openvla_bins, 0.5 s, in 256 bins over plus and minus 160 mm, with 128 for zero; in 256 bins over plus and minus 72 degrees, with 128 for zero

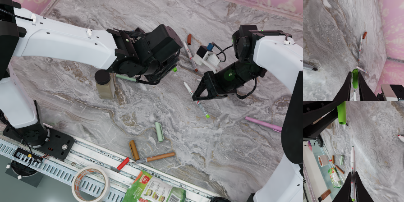R 129 -12 701, -62 41 67, 72 -5 70, 9. L 54 -110 737, 44 -12 89, 69 -59 -42, 14. Camera 703, 0 -44 -90

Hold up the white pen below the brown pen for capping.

128 122 135 130 131 127 0 128 128 127 128 128 127 0
